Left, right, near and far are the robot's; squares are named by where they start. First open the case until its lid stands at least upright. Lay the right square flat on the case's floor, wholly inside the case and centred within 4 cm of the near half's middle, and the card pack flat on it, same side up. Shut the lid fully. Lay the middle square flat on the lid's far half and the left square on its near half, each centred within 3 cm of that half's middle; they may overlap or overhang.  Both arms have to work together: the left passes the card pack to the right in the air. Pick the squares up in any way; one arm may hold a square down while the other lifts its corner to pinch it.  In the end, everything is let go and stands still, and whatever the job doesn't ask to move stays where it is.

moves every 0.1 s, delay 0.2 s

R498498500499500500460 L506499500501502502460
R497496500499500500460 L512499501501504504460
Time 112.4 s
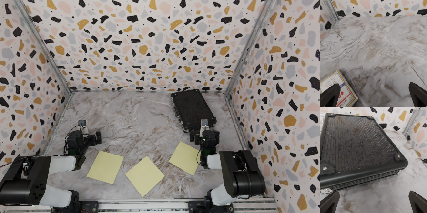C550 R568702378514542590598483493103 L407702375488545589599504511103

R493491500497500499460 L525497501503508508460
R490484501497500498460 L534496502504511512460
R485477503496499498463 L540494502506513516460
R484477503494500497482 L541492503508513517466
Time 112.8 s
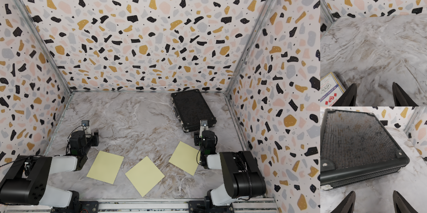C550 R567702378513545588598482494045 L412702375493544589600507505045

R489486501493501498500 L528492503508509515481
R487490502491502497500 L527491504508509515500
R485492503489502497500 L530490505509510515500
R486491504491502497500 L527490504508509513500
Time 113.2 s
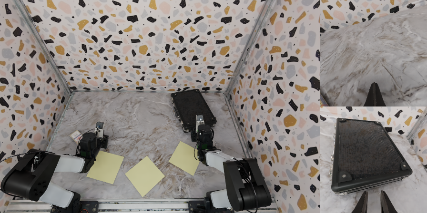C550 R561695380511547588598480498018 L426702375501541591597521489000

R484491508491502497500 L532489506508510514500
R484497509489503497500 L534486508510511514500
R486500508490503497500 L531486509509509512500
R485502511490502497500 L533487508510510513500
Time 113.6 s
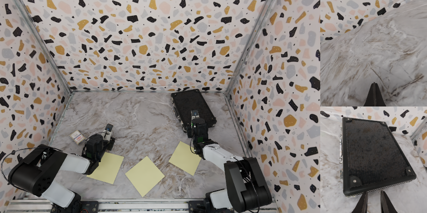C550 R555691383512553584597477501018 L436703375508538592591534478000

R486504512489503496500 L535486509510511514500
R487503512491502497500 L531487508509509512500
R485501513491502497500 L534488508509511512500
R485502513491502497500 L537489508509511513500
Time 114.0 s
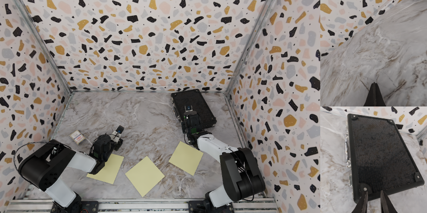C550 R548691388512560579597474504018 L448702376516535592582547468000

R487502512492502497500 L532491507508510511500
R485502513492502497500 L536492506509511512500
R485503513491502496500 L537492506509512514500
R487502512492502496500 L534492506508510512500
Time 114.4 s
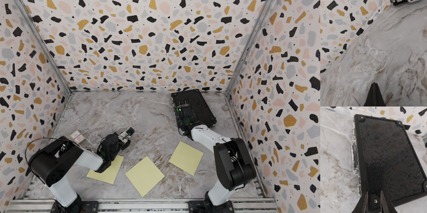C550 R542691394513565575596473507018 L459702377523533591572558461000

R486504513491501496500 L537492505508512512500
R487507513490501496500 L538495505508512513500
R489506512491502496500 L533498504506511512500
R488508513490501496500 L537501503506512513500
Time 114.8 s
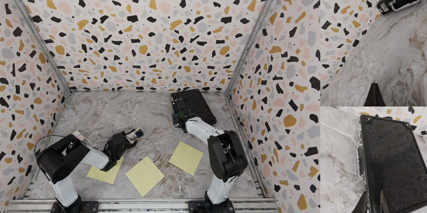C550 R537691400513569571595471510018 L470701378530530590559568457000

R488510513489501495500 L540501503506514515500
R490509512491501495500 L536502503505512513500
R491513512490501495500 L539504501505514514500
R492516512488501495500 L541506500505515515500
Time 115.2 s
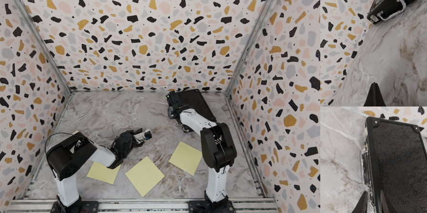C550 R532692407515574566594470513018 L481700379537529588545577455000

R493513512490501495500 L536506500504513513500
R495516511489500495500 L539507500504514514500
R496519510487499495500 L541508500505515516500
R497516509489499495500 L537507500504513513500
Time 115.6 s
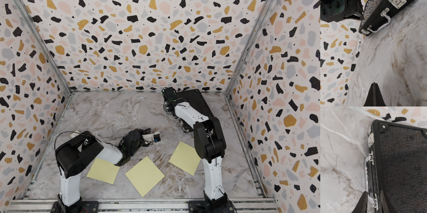C550 R529696414517578560593468516018 L492701380544531584529584454000

R499519508488499495500 L539509498504514514500
R501521505487499495500 L541511498504515516500
R501517505489499496500 L536510499504513514500
R502518502490499496500 L539511498504515515500
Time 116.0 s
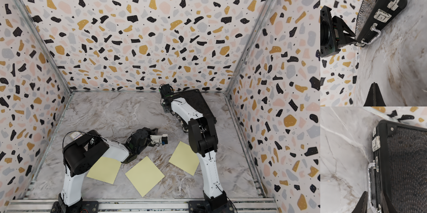C550 R526699419519582555592467519018 L503702380550533580513589456000

R506517499490499496500 L537513497503515515500
R506514501491499497500 L536512499503514514500
R506512500493499497500 L532512497503512512500
R507511497493500497500 L527513496502511511500
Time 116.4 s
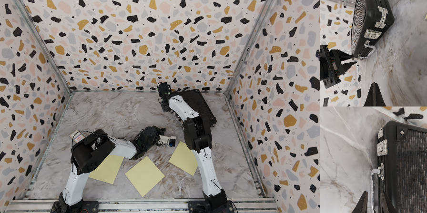C550 R525703423520584550591466522018 L514704381556536575496591459000

R506510496494500498500 L524512496502510510500
R505508497495500498500 L520511497501509509500
R505508497495500498500 L517509497501507507500
R505507497495500498500 L514507497501506505500
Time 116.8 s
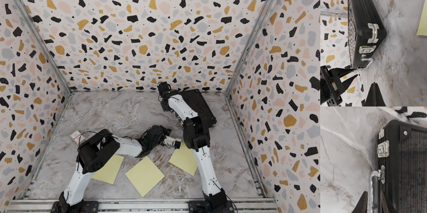C550 R525704424520585548591465523018 L522706381559540571483591462000

R505507497496500499500 L514507497501506504500
R505507496496500499500 L514507497500506504500
R505507496496500499500 L515506498500506504500
R505507496496500499500 L515506498500505504500
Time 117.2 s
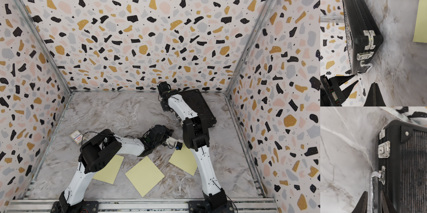C550 R525705424520586547591465524018 L525707381559542568477591464000

R503505497 L513506497500505503500
R501502499 L509507496500504502500
L506506496500503502500
R499497501 L506505497
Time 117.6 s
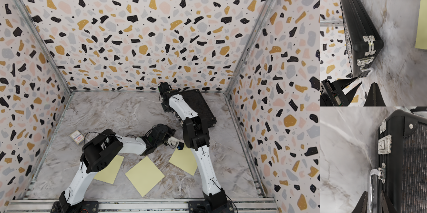C550 R527707423521587544590465525018 L527707381560543567473590466000

R499499501 L506505497
L506504498
L505503498
L504501499
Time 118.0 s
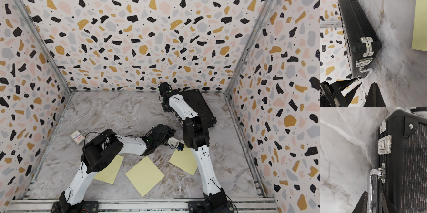C550 R527706423521587544590465525018 L528708381560544566472590466000

L502499500
hold
hold
hold
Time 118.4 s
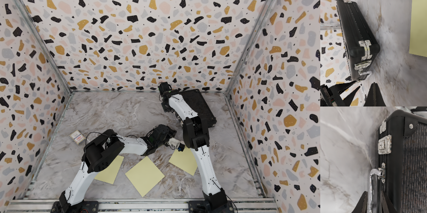C550 R527706423521587544590465525018 L529709381561544566471590466000

hold
R506506498497502499500 L501501501
R513513495493504498500 L503502502
R517517495494504498500 L506503504
R519520494494503498500 L509504505
R515519494496502499500 L511504507499499500500
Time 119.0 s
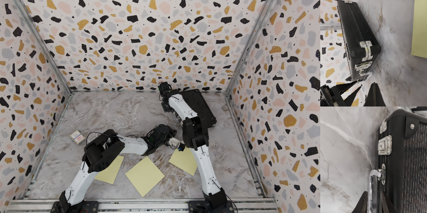C550 R527708423522588543590465525018 L530709381561544566472590466000

R510516497 L512505507
R509510499 L508504505
R508508501 L506505504499498500500
R508508501 L505505504
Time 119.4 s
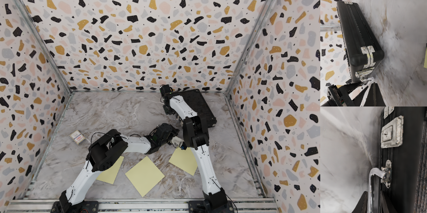C550 R530713422522590538591466526018 L534710383562544565472590467000

R508508500 L505503504
R508509499 L504503504499497500500
R507509499500502500500 L503502504499497500500
R507509499 L503502505499497500500
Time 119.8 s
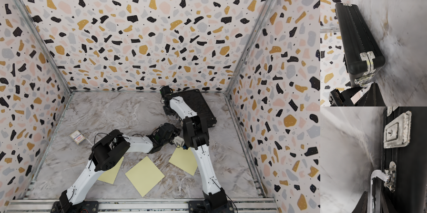C550 R529715422522590538591467526018 L536711384562544565471590467000

R505508499500502501500 L502503505499497500500
R504508498499502502500 L502503505499497500500
R504506498 L500503504499497500500
R504506497 L499502502499497500500
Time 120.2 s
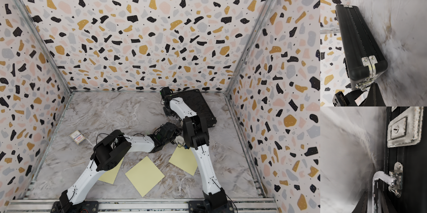C550 R529717422521590539591467526018 L538711385562544565471590467000

R505506497 L498502501499497500500
R505506497 L498501502499497500500
R505506497 L497501502499497499500
R505506497 L497500503500497499500
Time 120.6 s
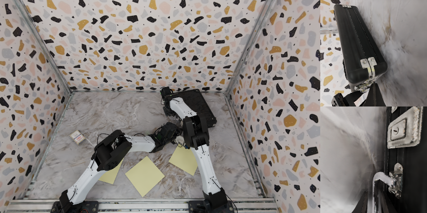C550 R529717422521590539591468526018 L539711385562544565471590467000

R505506497 L497500502
R505506496 L498501502
R505506496
R505506496
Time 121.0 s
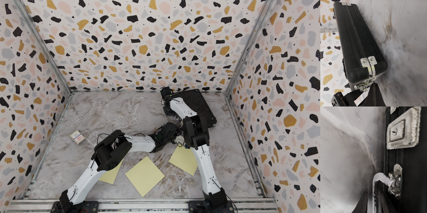C550 R529717422520590539592468525017 L538711386561544566471590466000

R505506496
R505506496
R505506496
R505506496
